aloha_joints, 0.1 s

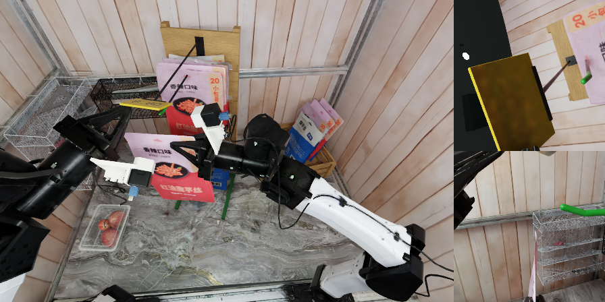R joints 52 81 92 -5 -21 5, 230 75 518, 30 95 8, 95 -30 -6, 3. L joints -30 60 100 -27 8 112, 222 148 617, 76 -61 23, 42 19 -89, 2. Camera -94 -9 858, 66 -4 -75, -8 -100 -1
[-0.517, 1.039, 1.740, -0.473, 0.148, 1.951, 0.02, 0.910, 1.422, 1.613, -0.095, -0.365, 0.082, 0.03]

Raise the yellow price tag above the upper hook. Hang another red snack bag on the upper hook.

[-0.517, 1.039, 1.740, -0.473, 0.148, 1.951, 0.02, 0.919, 1.443, 1.683, -0.031, -0.343, 0.077, 0.01]
